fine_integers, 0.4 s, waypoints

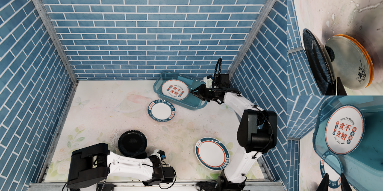R 490 -242 161, 57 53 -62, -8 -72 -69, 18. L 147 94 88, 71 28 -65, -60 -23 -76, 5. Camera -127 67 878, 64 -1 -77, -1 -100 0
48968,-24229,16072,-23093,3869,-6888,1836,14730,9405,8806,-19428,13245,-6063,475

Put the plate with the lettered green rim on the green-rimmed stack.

43537,-20922,16105,-24276,-7002,-11353,1930,12435,10551,8690,-19606,13339,-5971,0
